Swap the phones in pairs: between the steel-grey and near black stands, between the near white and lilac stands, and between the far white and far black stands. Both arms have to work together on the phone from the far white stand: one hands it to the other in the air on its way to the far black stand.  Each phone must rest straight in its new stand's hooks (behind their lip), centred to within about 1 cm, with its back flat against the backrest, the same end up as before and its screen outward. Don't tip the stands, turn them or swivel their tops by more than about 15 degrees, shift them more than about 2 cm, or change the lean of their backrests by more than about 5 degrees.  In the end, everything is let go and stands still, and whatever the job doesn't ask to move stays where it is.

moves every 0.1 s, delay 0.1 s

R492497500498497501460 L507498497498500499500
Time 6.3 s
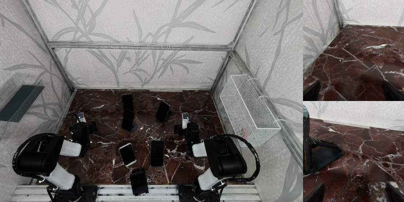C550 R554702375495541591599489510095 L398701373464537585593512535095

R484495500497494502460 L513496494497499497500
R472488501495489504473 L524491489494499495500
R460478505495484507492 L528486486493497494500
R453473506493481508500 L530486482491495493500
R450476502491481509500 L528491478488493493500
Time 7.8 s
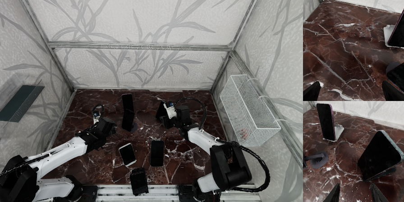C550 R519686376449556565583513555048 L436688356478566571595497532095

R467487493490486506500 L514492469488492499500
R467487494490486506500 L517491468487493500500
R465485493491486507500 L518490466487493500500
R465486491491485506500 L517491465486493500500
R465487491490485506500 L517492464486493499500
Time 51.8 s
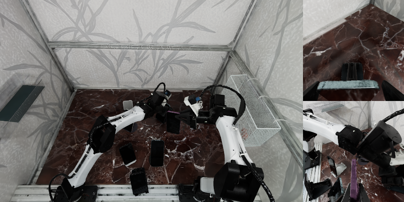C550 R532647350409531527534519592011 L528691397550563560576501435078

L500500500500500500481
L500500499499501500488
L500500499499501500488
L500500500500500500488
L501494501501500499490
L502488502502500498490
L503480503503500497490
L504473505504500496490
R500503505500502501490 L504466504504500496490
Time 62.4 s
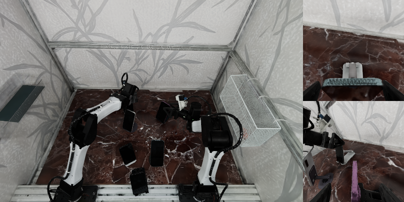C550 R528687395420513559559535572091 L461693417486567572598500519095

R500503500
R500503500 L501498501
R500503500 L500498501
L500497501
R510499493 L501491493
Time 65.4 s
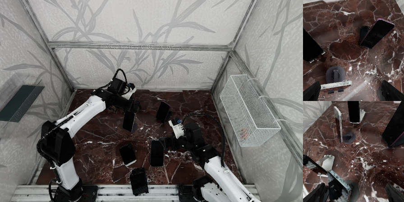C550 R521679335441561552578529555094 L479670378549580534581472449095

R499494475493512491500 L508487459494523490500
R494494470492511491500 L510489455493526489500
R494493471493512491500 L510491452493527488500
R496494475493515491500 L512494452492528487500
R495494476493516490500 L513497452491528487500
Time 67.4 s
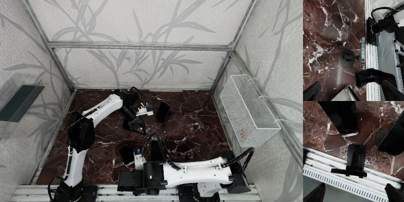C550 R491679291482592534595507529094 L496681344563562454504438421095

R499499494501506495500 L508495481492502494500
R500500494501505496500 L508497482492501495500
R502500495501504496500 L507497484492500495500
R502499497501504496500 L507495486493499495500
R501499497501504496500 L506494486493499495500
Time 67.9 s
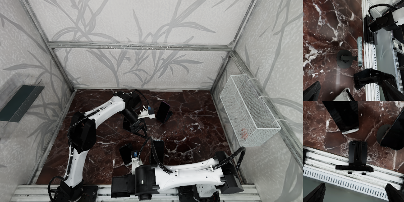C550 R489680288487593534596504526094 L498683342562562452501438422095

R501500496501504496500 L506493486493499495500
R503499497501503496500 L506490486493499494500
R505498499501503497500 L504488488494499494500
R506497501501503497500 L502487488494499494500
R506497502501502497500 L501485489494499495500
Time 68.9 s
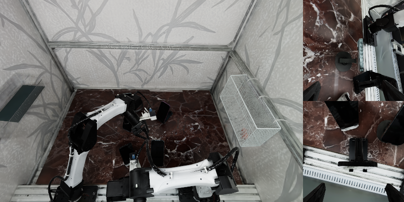C550 R488680286491594533597501523094 L500683339564559450501435424095

R502498502 L500492494497500497500
R501499502 L500497497
R500499502
R499499502
R499500502
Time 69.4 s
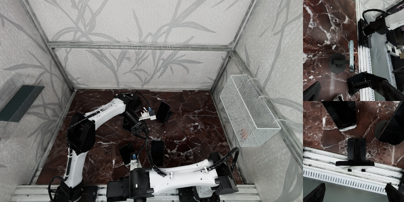C550 R489680286492594534597501522094 L500681338566555449499433426095

hold
hold
hold
hold
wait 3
R499510504 L507508494500500501460
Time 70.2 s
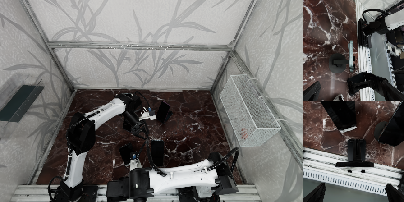C550 R489680287492593535597501522094 L500681338566555449499433426095

R498518507 L514513489500500501460
R499524510 L518515487500500500473
R499519508 L515508493501499500493
R498516507 L513504498502498499500
R497515506 L512502500502497499500
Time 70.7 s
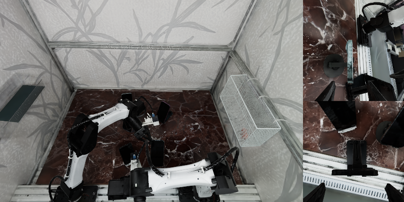C550 R488685288491593535597501522094 L504686332564555447498432427049

R500516506 L512503498
R500515506 L512503497
R500513506 L511503499
R501513505 L509502500
R501513505 L509502499
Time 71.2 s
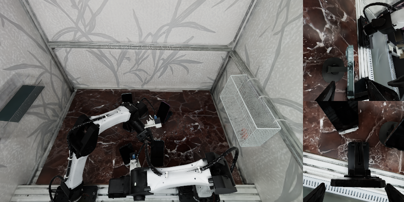C550 R487689290490593535597502523094 L507689330564555447499432427049

R502513505 L509502498
R502511504 L507500500
R503508503 L505498502
R503506502 L503498503
R503506502 L503498503
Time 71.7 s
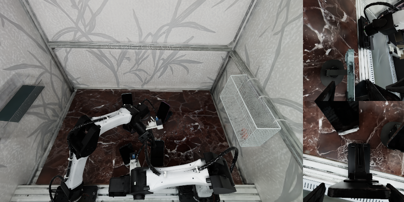C550 R486691290490593535597502523094 L509690329565555447499432427049

R504506502 L502498503
R504506502 L502497503
R504505502 L502498502
R502503501 L501498502
hold
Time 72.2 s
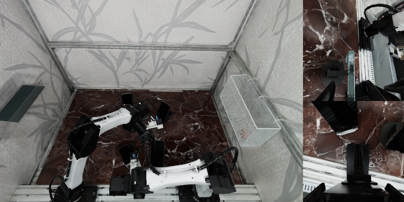C550 R487692291491593535597501523094 L510689330566555448499432427049

hold
hold
hold
R500500499499500499464 L500500500501501500460
R500500499499500499464 L500500500500501500460
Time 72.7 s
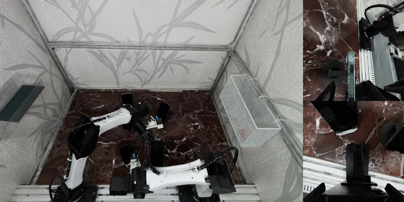C550 R487693291491593535597501523077 L509689330565556449500433426029

R500500499499500500481 L501500500500501499471
R500500499499500500488 L500500500500500499492
R500500499499500500488 L500501501501500500494
R500500499499500500488 L500500501501500499494
L500501501501500499494
R499498500 L501497501500500499494
R499496500 L501494501500501498494
R498492501500500501490 L502489502499501497494
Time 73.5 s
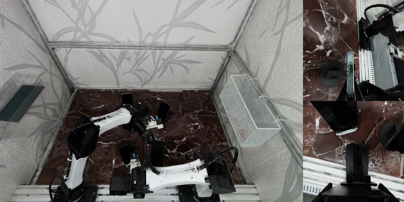C550 R487693291491593534597501523071 L510689330565555449499432426008

R498488502 L503484503499500496494
R498480502 L503478506498500497494
R497472503 L501475507498500498494
R497463504 L500467510497500498494
R499457505 L498467511496500500494
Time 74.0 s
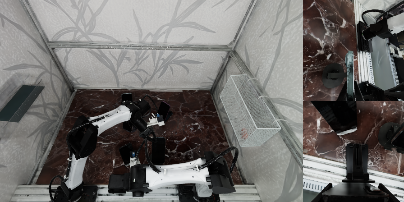C550 R487688291492594533597501523071 L511681332567555450496436423008

R510455507499502502490 L486476504496497501494
R520455509497504503490 L475487496497495501494
R524462508497504503490 L472496490496494502494
R530462510496504505490 L469488489501493499493
R532462511496504507490 L468481491505492497494
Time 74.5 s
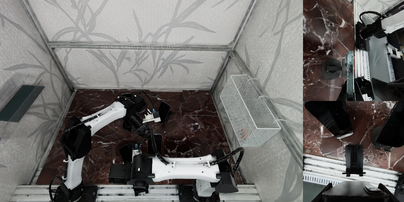C550 R492676295492595529598503518071 L504676331567557453500436423008

R529467512496504507490 L470483492505492497494
R530474517497505506490 L468486492505491497494
R530482521497505506490 L467490491505491497494
R526487521498504505490 L470494491503492498494
R525494524498503505490 L471493491504492497493
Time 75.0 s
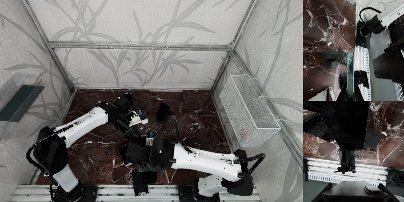C550 R504668303490597524599509506071 L489671326572559465507443418008

R522500527498503505490 L472493491504492497494
R520503529499503505490 L470495490504491497494
R516503533500503506490 L470494489504491497493
R511503534501502507490 L470494489505491497493
R509503535501502507490 L471496488504492498493
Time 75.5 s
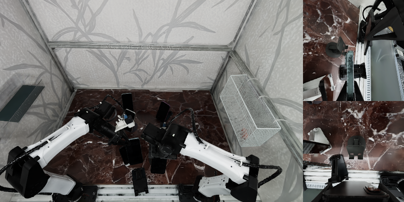C550 R515671316492598519599509495071 L476668320577560478515450415008

R508505537502502506490 L470498487504491498493
R506506536501502506490 L470500486504492499493
R504507534501501505490 L472502486503492499493
R500505526501500504490 L480502490502495499493
R493505516502497503490 L483503490501496499493
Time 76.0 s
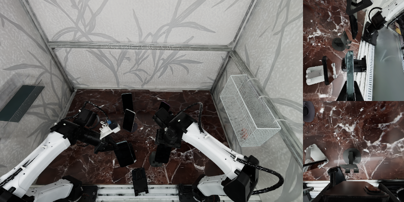C550 R521675329491598517598512486071 L464666315580560493524458413008

R488504509502496503490 L485504491500496500493
R487504507503496502490 L486504491500496500493
R488504505503497502490 L488503492500496499493
R489503504503497502490 L491503494499497499493
R490502504503497502490 L492503495498497499493
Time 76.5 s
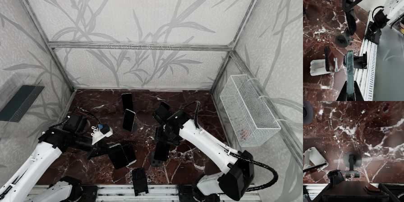C550 R519678331491598515599511488071 L458666311579561500529461413008

R490501504503497501490 L494503495
R490501504502497501490 L493503495498498499493
R490502503502497501490 L493503495499498499493
R491499504503498502490 L495502497
R492497503504498502490 L498502498
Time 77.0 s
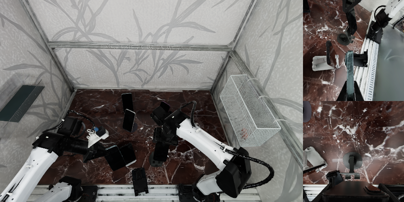C550 R518680332492599514599510489071 L455666310579561503532463413008

R493496503504498503490 L501502500497500498493
R493496502503498502490 L501503501497500498493
R494496502503499502490 L501502501497500498493
R494496502503499502490 L501502501497500498493
R495496502503499502490 L502501501497500498493
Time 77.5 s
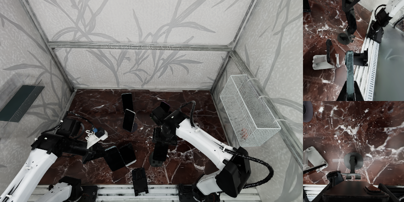C550 R517680332491599514599510490071 L455667309579561503532463413008

R497496502503500502490 L502500500498500498493
R499497502 L502498500
R500497501 L502497500
R501497500 L502497500
R501498500 L502498500
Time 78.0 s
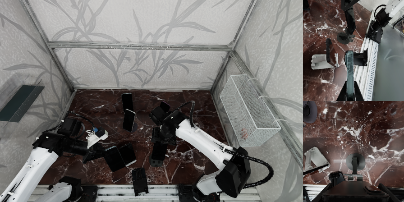C550 R516680332489598516599512491071 L455667309579561502532461414008

R501498500
R501500500
hold
hold
hold
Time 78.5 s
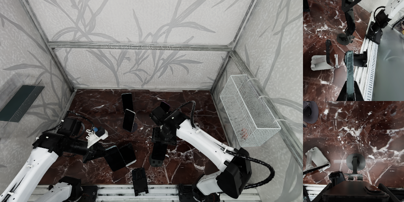C550 R516679332489598517599512491071 L455667310580560502532461414008

hold
hold
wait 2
L504496497500501499493
L508492494
L520492486500503497493
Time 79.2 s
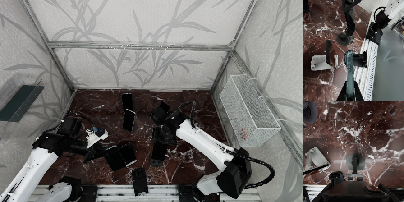C550 R516679332489598517599512491071 L456667309580560501531460414008

L529492481500503497493
R496510499498498498490 L532495477499503497493
R492519498496496495490 L531496479498500498493
R490526497494496494490 L528496487499497499493
R490529498493496493490 L528501492501495499493
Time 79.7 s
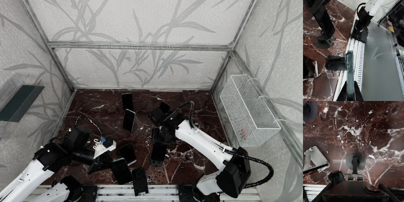C550 R514682331491599515599510494071 L467665293582556487515456411008

R492528498494496493490 L530505495503494498493
R494520498495497495490 L529513502505493498493
R496515498496497496490 L526514509507491498493
R498511498497498496490 L524510515509490497493
R500510498497498496490 L522506517510491496493
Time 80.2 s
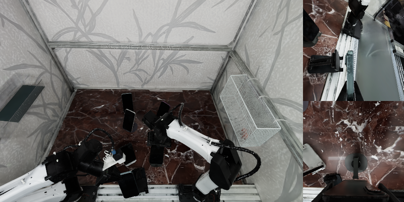C550 R512688331495599510600505496071 L474672285580558482514454412008

R500509498497498496490 L520502516510492496493
R501508499497499497490 L517498517510493495493
R501508498497499497490 L516495517509494495493
R501508498497499497490 L515495517508494496493
R501508498497499497490 L514495516507495496493
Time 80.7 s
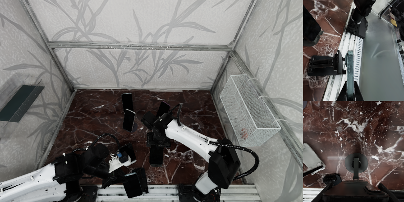C550 R511689331496599510600504497071 L478678286578561485517456412008

R501509498497499497490 L514497515507496497493
R501509498497499496490 L514498515507496497493
R501509497497499496490 L513497514507496497493
R502509497497499496490 L511494514507496497493
R502507498497499497490 L510492513507496496493
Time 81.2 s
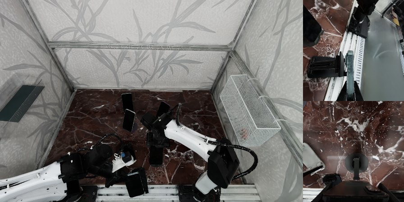C550 R511690331497599509600504498071 L480681286577562485518456412008

R503507499497499497490 L509491513507496496493
R503507498497499497490 L509490513507496495493
R503506499497500497490 L509490513507496495493
R503504499 L508490513507496495493
R502501500 L507491511506497496493
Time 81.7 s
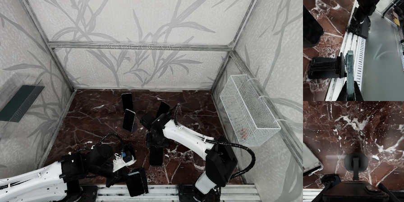C550 R511692330499600507600502498071 L481680288578562487519458411008

L505493508505498497493
L504494505504499498493
L502495503
L501496501
L501496500
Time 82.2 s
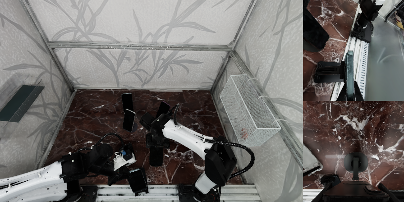C550 R511692330499600507600501498071 L482680290579561492520461410008

L501497499
L501497499
L501497500
L501497500
hold
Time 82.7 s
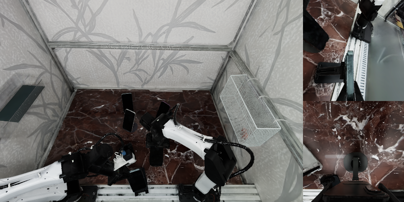C550 R511692330499600507600501498071 L483679290579560492519462410008

hold
hold
hold
hold
R498499500501500501525
R498499500501500501525
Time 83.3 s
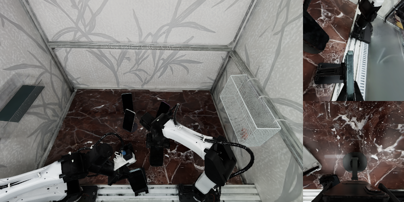C550 R511692330500600507600500498078 L483679290580560492519462409008

R499500500500500501517
hold
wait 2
R499489499 L504513501499500504493
R499478498 L509524502499500509493
R500464497 L511527502499500509493
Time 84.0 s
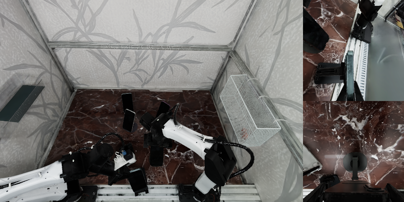C550 R511690331499600507600501498094 L484681290577563490520462410008

R503457494 L509523503500500507493
R506467491 L506510504
R518481480497500498500 L505506503501499501493
R527494471497500497500 L503507502
R527499471497500498500 L502508502
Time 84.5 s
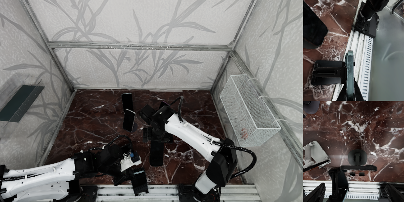C550 R512678329497600509600503498094 L486688290572568488521461410008

R524501473498500498500 L501507502501499502493
R519503478498500498500 L500506502
R517506481497500498500 L499506502
R515505483497501498500 L499505502
R513505485498501498500 L498505502
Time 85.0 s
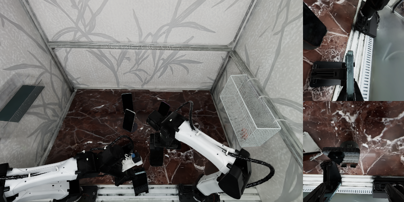C550 R519677323497600509600503499094 L487688290572568488521462410008

R512505486 L498506502
R511505487 L498506502
R511505487 L498506502500499502493
R511505488 L498506502
R510505489498501498500 L498506501
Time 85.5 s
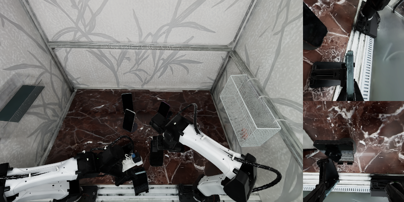C550 R522677319497600509600503499094 L487689290572568488522462410008

R508505491498501498500 L498505501
R506505492498501498500 L498504501
R505505493498501498500 L498504501
R505505493498501498500 L498504500
R505505494498501498500 L498504499
R505505494498500498500 L498503500
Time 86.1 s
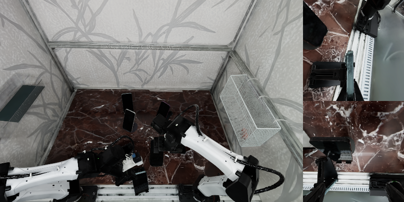C550 R523677318497600509600503499094 L487689290572569488522462410008

R504504495 L498503500
R502502497 L498504499
L498503499
L498503499
L498503499
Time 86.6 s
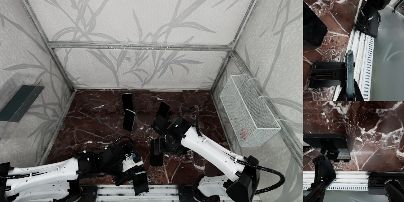C550 R524678317499600508600502499094 L487689290572569488522462410008

L498503499
L498503499
L498502499
L498502499
L498502499
L498502499
L498502499
L498502500
L498502500
L499502499
L499502499
L499502499
L498502500
L498502500
L499502499500500501540
L499502499500500501540
